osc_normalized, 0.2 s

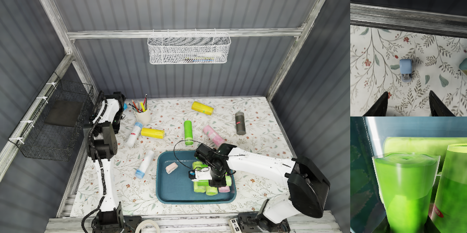R 160 -117 77, -1 -2 -100, 100 -3 -1, 34. L 454 411 78, -4 45 -89, 99 12 1, 56. Camera -123 50 893, 63 0 -78, -2 -100 -2

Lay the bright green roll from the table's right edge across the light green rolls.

[0.011, 0.003, -0.006, 0.000, 0.000, 0.000, 0.55, 0.000, 0.000, 0.000, 0.000, 0.000, 0.000, -0.12]
